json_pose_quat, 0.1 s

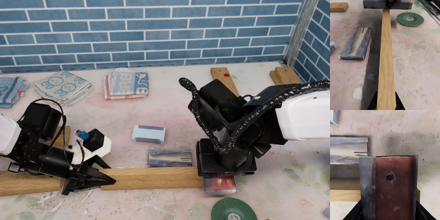R 240 -133 77, 37 4 -93, 4 -100 -3, 62. L 242 99 39, 2 -88 -48, -100 -2 0, 18. Camera -124 1 561, 75 -4 -66, -3 -100 3
{"right": {"position": [0.240, -0.133, 0.077], "rotation": [0.019, -0.982, -0.015, -0.188], "gripper": 0.062}, "left": {"position": [0.242, 0.099, 0.039], "rotation": [0.357, 0.616, -0.600, 0.365], "gripper": 0.018}}

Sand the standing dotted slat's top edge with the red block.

{"right": {"position": [0.235, -0.084, 0.069], "rotation": [0.033, -0.984, -0.008, -0.174], "gripper": 0.022}, "left": {"position": [0.242, 0.099, 0.040], "rotation": [0.357, 0.615, -0.600, 0.365], "gripper": 0.000}}
